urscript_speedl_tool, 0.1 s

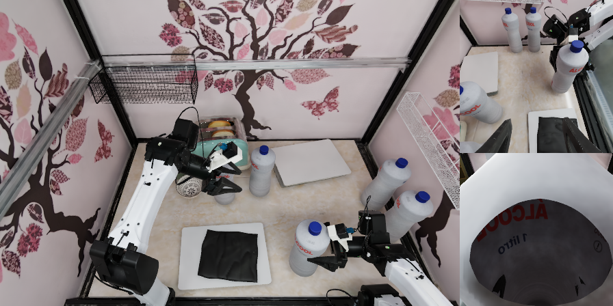R 219 735 274, -99 14 7, 8 4 100, 77. L 7 566 394, 87 49 -2, -1 -2 -100, 54. Camera 918, -2 75 66, 100 2 0

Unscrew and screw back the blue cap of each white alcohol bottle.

speedl(in_tool([0.014, 0.071, 0.014, -0.15, -0.06, 0.03]), a=5) # right
rq_move(155) # right
speedl(in_tool([0.096, 0.038, 0.108, -0.22, 0.00, 0.10]), a=5) # left
rq_move(109) # left
